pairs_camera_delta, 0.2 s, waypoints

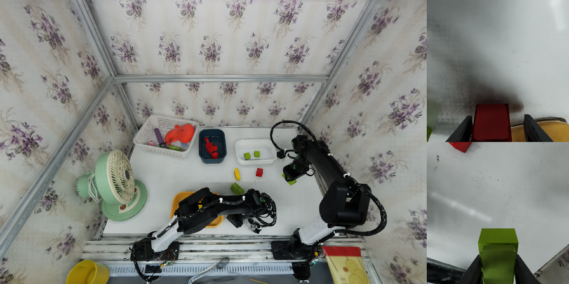R 376 176 856, -1 65 76, 88 -35 31, 31. L 95 352 839, -28 47 84, -59 60 -54, 52. Camera 889, 1 -64 -77

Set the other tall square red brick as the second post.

R: position x=+1 y=+0 z=+0 rotation rx=-0.1 ry=+0.3 rz=-0.4 grip=-31 | L: position x=+0 y=-4 z=+4 rotation rx=+0.4 ry=+0.6 rz=-1.2 grip=-1
